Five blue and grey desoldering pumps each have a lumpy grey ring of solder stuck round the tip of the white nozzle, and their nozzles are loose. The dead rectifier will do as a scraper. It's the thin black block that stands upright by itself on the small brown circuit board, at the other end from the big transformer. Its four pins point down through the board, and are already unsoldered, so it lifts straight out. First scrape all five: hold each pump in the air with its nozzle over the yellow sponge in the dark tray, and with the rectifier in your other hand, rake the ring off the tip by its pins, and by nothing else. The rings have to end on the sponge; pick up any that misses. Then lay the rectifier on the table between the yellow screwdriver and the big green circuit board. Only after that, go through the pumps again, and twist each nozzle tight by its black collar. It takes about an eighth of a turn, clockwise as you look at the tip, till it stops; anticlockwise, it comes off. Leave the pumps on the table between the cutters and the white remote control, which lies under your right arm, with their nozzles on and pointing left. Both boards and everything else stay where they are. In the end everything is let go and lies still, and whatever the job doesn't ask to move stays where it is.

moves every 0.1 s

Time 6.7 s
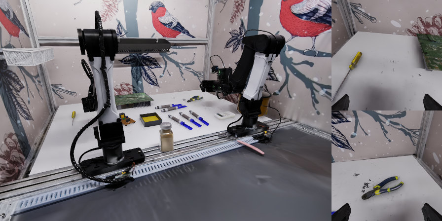C521 R564565518473517595596504527094 L414573455451531581585498552094

R498498497498499499500 L504499500497502500500
R496496494496499498500 L507498500495504500500
R491491489493498497500 L513495501491508500500
R487486485491497496500 L518490503489511501500
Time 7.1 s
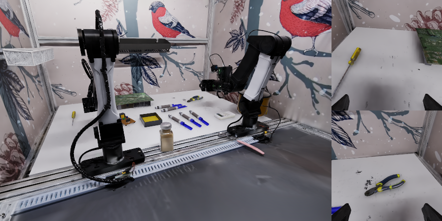C521 R562563516470520593595503530094 L415573454453537580587500550094

R485486482487496494500 L523488505485515501500
R485490478483497491500 L527490504481517500500
R485496474479497489500 L528495501478518500500
R486501471476497488500 L530500499476518499500
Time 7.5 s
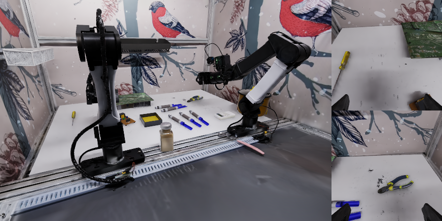C521 R555553510465530589593501536094 L422568456465548581593507536094

R489502470475498487500 L531503496475518499500
R491502469476498487500 L532501495475519499500
R492499468477498487500 L531498494477519500500
R492496467477498487500 L530495494478518500500
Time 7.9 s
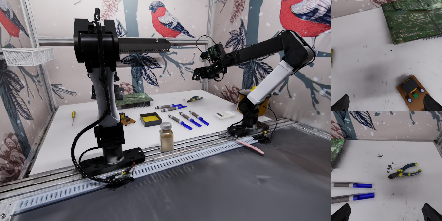C521 R548549502464550579591499542094 L431567457479565573598511518094

R492494467478498488500 L530495494478518500500
R492494468478499488500 L530496493477518500500
R494496467478499487500 L530498493476518499500
R494494467479499487500 L530499491476518499500
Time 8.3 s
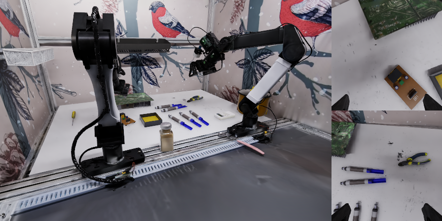C521 R542544493465567566588499547094 L439564457491578562599513498094

R495492467479498487500 L529498490476518499500
R495491467480498487500 L530497489476519499500
R495491466480498487500 L529496489477518499500
R495492466480498488500 L527496488478517499500
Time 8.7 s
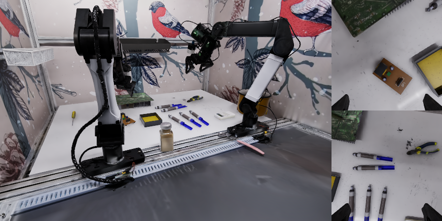C521 R536538485469580552586499552094 L447562458500589545597510479094

R500496472484499490500 L521498487483513499500
R503498475485499491500 L518498487484512499500
R504498477487499492500 L517497488485511499500
R501495479489499493500 L517495492486511499500
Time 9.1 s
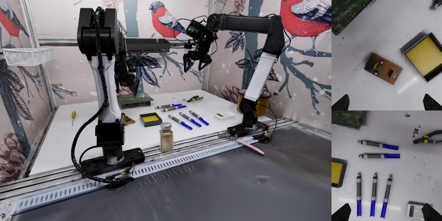C521 R534536480474588541584500554094 L452561456505595532594506468094

R500496482491499494500 L514495493489509499500
R502497485492499494500 L512497491490508499500
R502498487492499495500 L510497492492507499500
R501497487493499495500 L510496494492506499500
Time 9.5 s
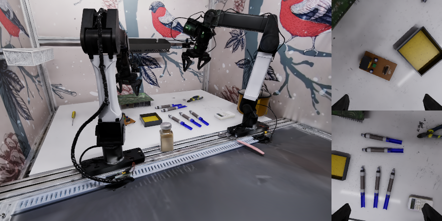C521 R532535477477591535583500555094 L455561456506597524592503461094

R501497487493499496500 L510496495493506498500
R500496487493499496500 L510496495493506498500
R502497489495500496500 L508497495494505499500
R503499491496500497500 L507497495496504499500
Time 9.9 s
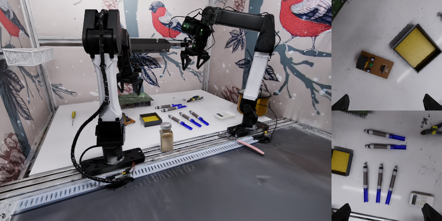C521 R531533474478593531583501556094 L457560455508598519591501458094

R504501493497500497500 L505497496497503499500
R505500495498501498500 L504497496498502499500
R504500496 L504497497498502499500
R503500496 L503497497
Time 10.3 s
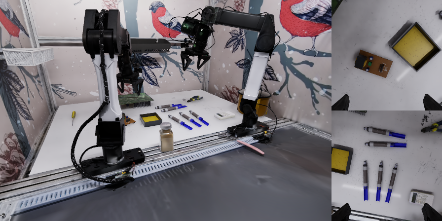C521 R532534474479593530583501556094 L457560455508598518590501457094

R503499496 L503497498
R501499498 L502499499
hold
hold
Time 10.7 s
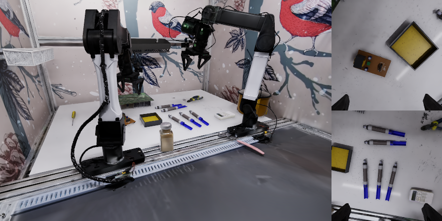C521 R532533473480594529583500555094 L458560454509598516590499456094

hold
hold
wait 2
R497509497501499501460 L499503500500501500460
R495518495502499501460 L499507500499503501460
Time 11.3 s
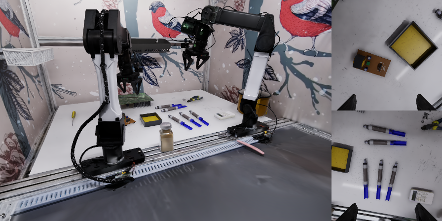C521 R532535472480594529583500556065 L458560454509598516589499455065

R492531492504500503462 L497512499498504502460
R490535492506501505482 L496517499497505502476
R490526495508502507491 L496517498498505502485
R486524498509502509500 L495522497497505503500
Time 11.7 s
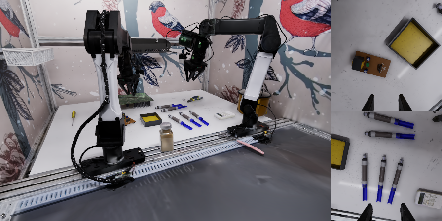C521 R530548467481594529581498558037 L458562454509599514587499451031

R484526499510503510500 L493524497497506503500
R485533497510503509500 L492527498496507504500
R488521500509503508500 L492521499497505504500
R486520501509503509500 L492522498497506504500
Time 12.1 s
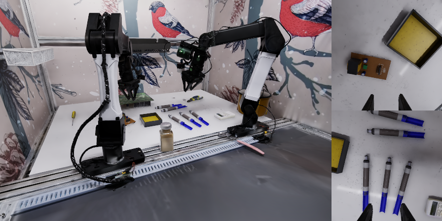C521 R527559464478591534581498558037 L457568454509599510584498445031

R485521501510503510500 L491524497497507505500
R486530497510502509500 L490528496496507505500
R486534496509503509500 L490530496495508505500
R483533497510503510500 L489529496496508505500
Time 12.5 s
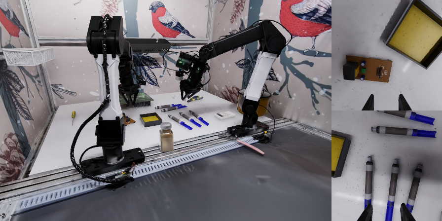C521 R524570461474588539581498559037 L457575453507600506579498439031

R482534498510503510500 L489528496496508505500
R485524501508503508500 L490521496497505505500
R486522501507504508500 L489520497498505504500
R486519501507504508500 L490518496498504504500
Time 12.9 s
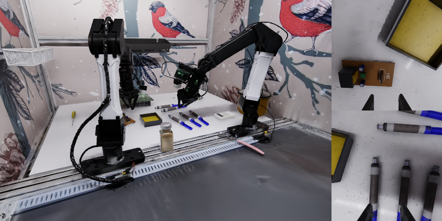C521 R520579458469584544581499558037 L456580453505600503574499433031

R488523498507503506500 L490519495497504504500
R492523499506503504500 L490518495497503504500
R495514502505503504500 L491515495497502503500
R495509503504503504500 L491514494497502503500
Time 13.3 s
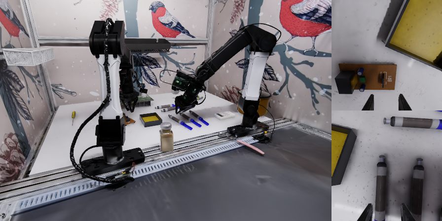C521 R517585456467582546581500558037 L455583453503600502571499430031

R496508502504503504500 L491514494497502503500
R498510501504502502500 L491514493497501503500
R500512501504502501500 L491514493497501503500
R501511502503502501500 L491514493497501503500
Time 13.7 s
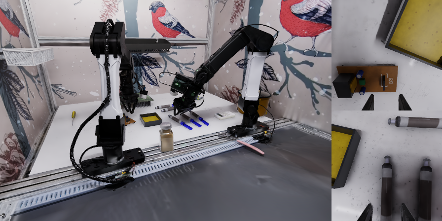C521 R514588455466581547582501558037 L454585453503600501569499428031

R501511502503502501500 L491513493497501503500
R502510501503502500500 L491514492497501503500
R503508502503502500500 L491512492497500503500
R504506503503502500500 L492510493497499502500
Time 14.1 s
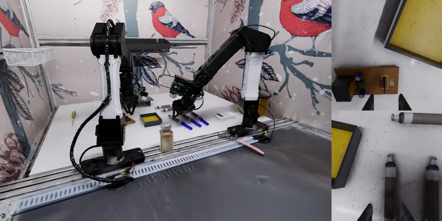C521 R513590454465581547582501558037 L454587453502600500568499427031

R505504505503502500500 L492508493497499502500
R505504505503502500500 L492507493497499502500
R506504504503502499500 L493507493498499502500
R507505504503502499500 L493506494498498502500
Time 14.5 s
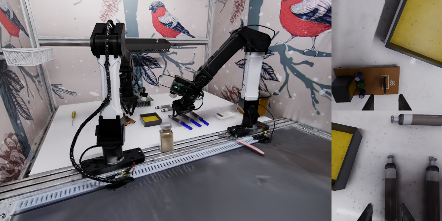C521 R513590455465580549582501557037 L453587453501600500568499427031

R506504503 L494506494498499502500
R504502502 L496503496
L498502498
hold
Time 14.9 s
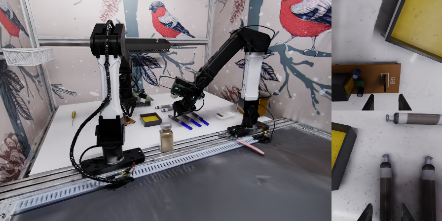C521 R515591455466579550583500556037 L452588452500600498568499427031

hold
hold
R501503499 L500504500500499500491
R501506498 L499507500500499500491
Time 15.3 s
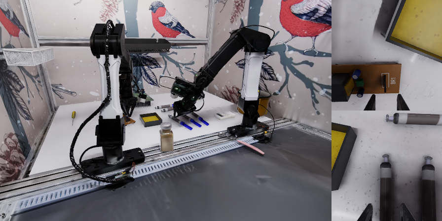C521 R515591455466579551583500556037 L452589452499600498568499427025

R501510498 L498510500500499500495
R500512498 L498511501
R500511498 L498509502
R499507499 L499506503
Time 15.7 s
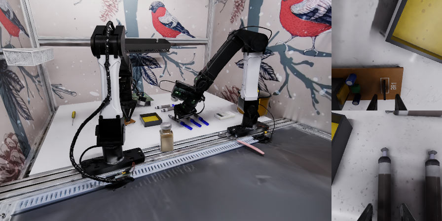C521 R516595455467580550583499556037 L451592451499600497569498428023

R498506499 L499506503
R498506500 L500507502
R498508500 L500508501
R499507500 L500507501
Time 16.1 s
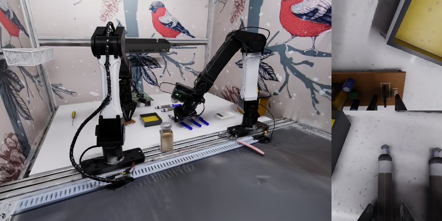C521 R515597455467580550583499556037 L451595451499600497569499428023

R498504500 L500504502
R498502500 L500502503
R498500500 L500500502
R499500500
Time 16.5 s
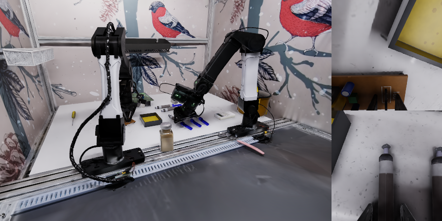C521 R515598455466579550583500556037 L451596451499600498569499428023

R500500500
hold
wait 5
R500501500500500500463 L500500501500500499478
R500500500500500500463 L500500501500500500478
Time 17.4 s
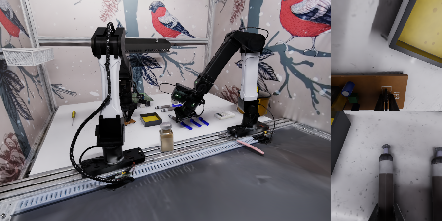C521 R515598455466579550583500556018 L451596451499600498569499428006

R500500500500500500483 L500500501500500500492
R500500500500500500484
R500501500500500500484
hold
R500494500 L500498501
R500488500 L500496501
R500483500 L501493501
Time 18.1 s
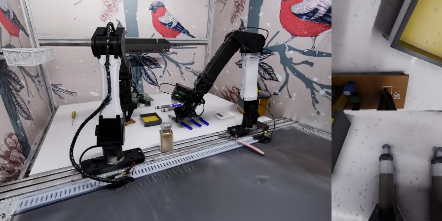C521 R515598455467580551583499556018 L451595452499600498569499428004

R500477500 L501490502
R497469500498499501490 L501485501
R493463500497497503490 L501482501
R492462501494494504490 L501475500
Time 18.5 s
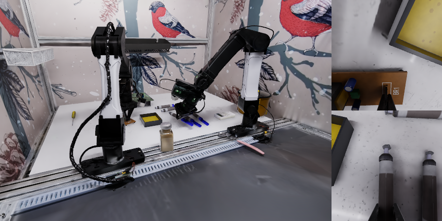C521 R516591454467580550582499557018 L451594452500600497569498428003

R492466501491491503490 L500467502
R493474502488487502490 L503470501504498499498
R491479501486484502490 L505474499506496498498
R490483499485481503490 L511478496510492495498
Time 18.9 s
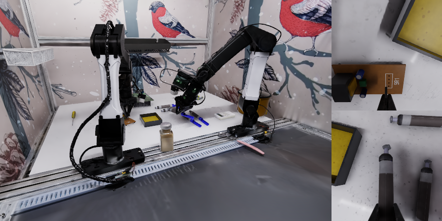C521 R515587457463585538578506562018 L451588453500600499570500428003

R487482497484479504490 L517482494513488493498
R485481496484478506490 L521484494516485491498
R483478496483477507490 L524483499518483490498
R484478495483477507490 L526482504521482489498
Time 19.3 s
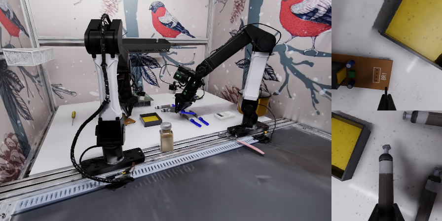C521 R514585458458589519568517571018 L455586448505599510579502439003

R484478495483477507490 L528481506522481488499
R485481494483476507490 L528481506523481488498
R488485493482475506490 L527480507523481488498
R489487492482476506490 L526480508523480488498
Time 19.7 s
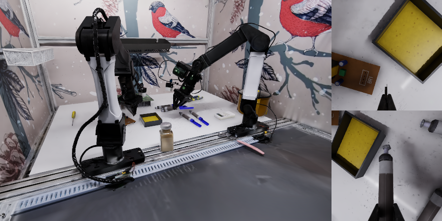C521 R511582460454589498555530577018 L462584446510596528588505453003

R489486492483477506490 L525479509523480487498
R487488489485479506490 L525479509524480487499
R486490488486482506490 L523478510524479488498
R486494486489486506490 L522477510524479488498
